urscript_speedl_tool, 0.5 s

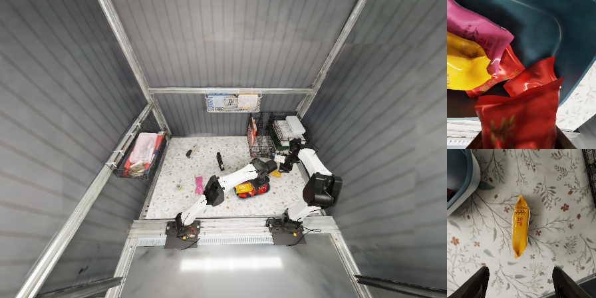R 396 751 449, -13 98 15, 42 -8 90, 64. L 231 770 323, 24 97 0, 83 -21 52, 50. Camera 882, 0 78 63, 100 0 0

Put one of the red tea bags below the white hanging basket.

speedl(in_tool([0.000, 0.000, 0.000, 0.00, 0.00, 0.00]), a=5) # right
rq_move(70) # right
speedl(in_tool([-0.003, -0.002, 0.003, 0.01, -0.01, 0.00]), a=5) # left
rq_move(142) # left
